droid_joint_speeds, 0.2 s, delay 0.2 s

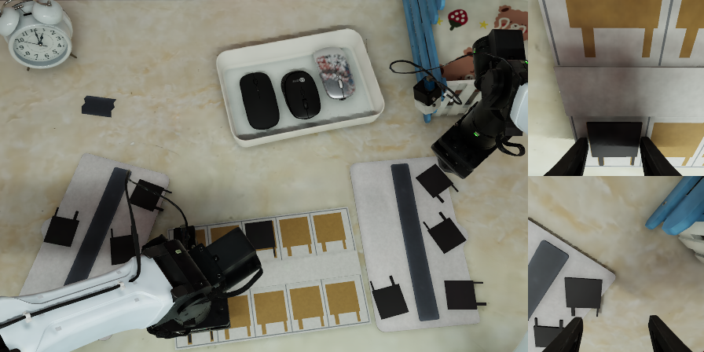R joints 0 113 84 -55 0 -44, 393 -308 61, 10 -1 -99, 67 -74 7, 58. L joints -53 91 46 -45 0 -61, 143 107 17, -1 1 -100, 13 -99 -1, 47. Camera 10 13 868, 39 -1 -92, 0 -100 1

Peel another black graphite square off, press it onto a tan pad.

[0.26, -0.67, -0.75, 0.15, 0.00, -0.85, 0.17, 0.00, -0.34, 0.00, 0.00, 0.01, 0.00, 0.33]
